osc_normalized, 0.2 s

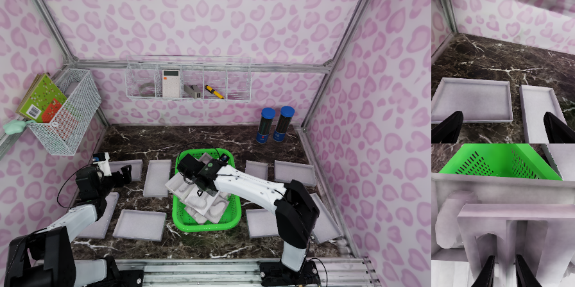R 305 -34 152, 50 -7 -86, -56 -78 -27, 22. L 382 337 145, 91 -8 -41, 0 -98 18, 91. Camera -109 -32 876, 64 -4 -77, -5 -100 1

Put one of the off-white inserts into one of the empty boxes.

[-0.001, -0.003, -0.003, 0.000, 0.000, 0.000, 0.52, 0.000, 0.000, 0.000, 0.000, 0.000, 0.000, -1.00]
